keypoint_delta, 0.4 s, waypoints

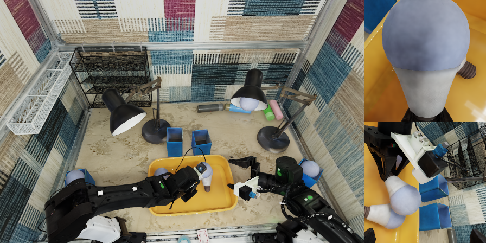R 178 679 341, -85 31 42, 0 -80 60, 89. L 35 796 364, 40 74 55, 64 21 -74, 24. Camera 886, 0 76 65, 100 0 0

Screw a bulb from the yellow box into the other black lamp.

R500513497502509481492508493 L495489500530466513559457501
